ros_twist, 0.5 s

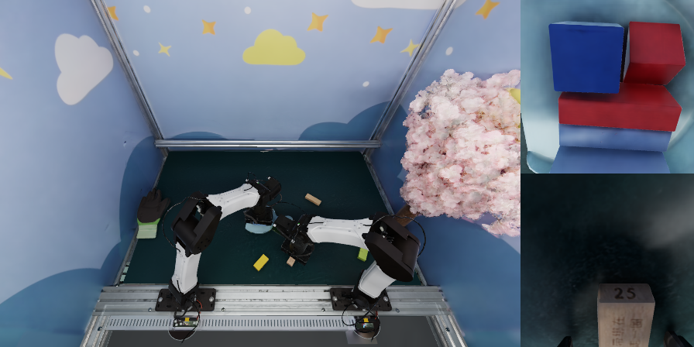R 149 -88 18, -1 0 -100, -58 -82 0, 50. L 276 49 51, 4 -3 -100, -14 -99 3, 59. Camera -135 56 869, 64 -1 -77, 0 -100 1

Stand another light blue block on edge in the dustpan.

right_twist: {linear: {x: 0.000, y: 0.000, z: 0.000}, angular: {x: 0.00, y: 0.00, z: 0.00}}
right_gripper: {position: 0.051}
left_twist: {linear: {x: 0.000, y: 0.001, z: -0.002}, angular: {x: 0.00, y: 0.00, z: 0.01}}
left_gripper: {position: 0.048}
